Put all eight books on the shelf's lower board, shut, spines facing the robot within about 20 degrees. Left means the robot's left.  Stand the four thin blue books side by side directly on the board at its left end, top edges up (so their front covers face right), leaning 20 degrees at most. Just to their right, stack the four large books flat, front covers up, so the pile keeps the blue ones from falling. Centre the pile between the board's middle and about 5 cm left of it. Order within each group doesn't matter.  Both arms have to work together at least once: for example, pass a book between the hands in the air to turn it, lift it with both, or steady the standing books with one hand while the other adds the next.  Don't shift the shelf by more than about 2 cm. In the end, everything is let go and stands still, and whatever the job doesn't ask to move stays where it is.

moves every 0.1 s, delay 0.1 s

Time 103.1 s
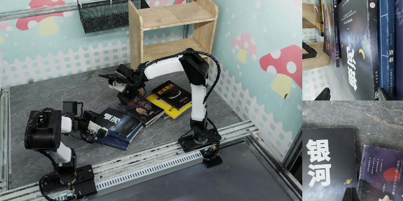C541 R468732509464590524554499584000 L445736483562551559469585458055

R463516524502495505500 L501505498500499499500
R462509524502495507500 L501506497
R463510521502495506500 L501508496
R466513519501495505500 L501509495
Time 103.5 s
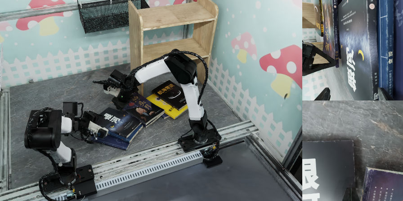C541 R461742515465591524552498585000 L446736483563551559470586458055

R473514515501495505500 L501509496
R480513511501496505500 L500509496501498500500
R490511506500497504500 L500507498
R499518500499497502500 L499505499
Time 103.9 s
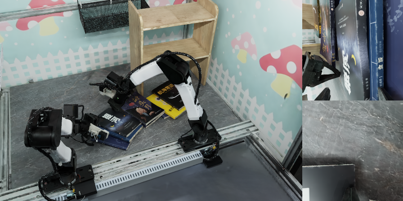C541 R454747519462589525550498586000 L447739481563551558471585457055

R506524497 L498503500
R512528494498498498500 L498503500
R516529491497497496500 L498504500
R520531488495497494500 L497504500
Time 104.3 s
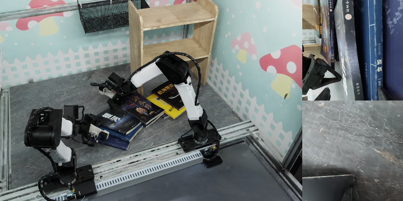C541 R452748521455585528551498586000 L447739481564550559471586458055

R521531488494497492500 L497503501
R523533486494497490500 L497502501
R525536484493497489500 L498502501
R527538484493497488500
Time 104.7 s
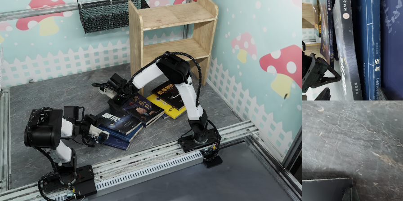C541 R452748522451582530551499586000 L446739481562550560471586458055

R530540484492497487500
R530540483492497486500
R530540483491497486500
R530540482491497485500
